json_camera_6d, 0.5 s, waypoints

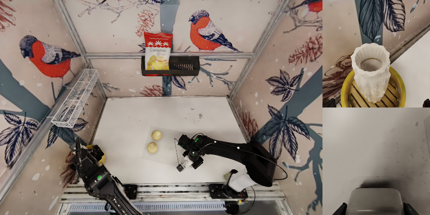R 186 338 822, 2 65 76, -59 -60 54, 57. L -397 243 687, -66 -15 74, 67 -57 48, 90. Camera 887, 0 -64 -77
{"right": {"position": [0.186, 0.338, 0.822], "rotation": [-0.804, 0.462, -0.375, -0.594, -0.599, 0.537], "gripper": 0.057}, "left": {"position": [-0.397, 0.243, 0.687], "rotation": [-0.349, -0.810, -0.471, 0.669, -0.567, 0.480], "gripper": 0.090}}

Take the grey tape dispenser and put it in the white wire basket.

{"right": {"position": [0.155, 0.238, 0.799], "rotation": [-0.993, -0.031, -0.118, -0.054, -0.751, 0.658], "gripper": 0.035}, "left": {"position": [-0.318, 0.234, 0.718], "rotation": [-0.165, -0.956, -0.244, 0.901, -0.246, 0.356], "gripper": 0.090}}
